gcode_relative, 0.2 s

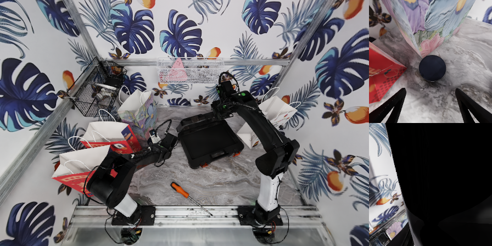R 465 -110 240, 49 18 -85, -80 -31 -52, 45. L 357 234 68, 62 44 -65, 56 -83 -3, 92. Camera -55 58 798, 63 0 -78, 0 -100 0

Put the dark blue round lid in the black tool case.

T1 G91 G1 X5.5 Y2.3 Z1.8 A0.0 B0.3 C0.0 S44.9
T2 G91 G1 X0.0 Y0.2 Z0.2 A0.2 B0.0 C0.2 S93.2
